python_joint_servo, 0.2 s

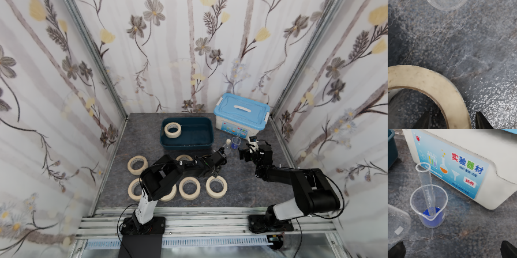R joints 5 86 24 34 -3 -6, 384 -264 97, 88 12 -46, 17 -98 8, 95. L joints -54 115 68 -11 -9 -15, 293 -61 30, 43 -33 -84, -62 -78 -1, 45. Camera -125 72 903, 63 -2 -77, -2 -100 0
right.servo_j([0.082, 1.497, 0.426, 0.600, -0.044, -0.107])
right.gripper.move(0.095)
left.servo_j([-0.941, 2.001, 1.182, -0.201, -0.157, -0.264])
left.gripper.move(0.045)

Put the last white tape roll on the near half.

left.servo_j([-0.927, 1.908, 1.303, -0.408, -0.154, -0.267])
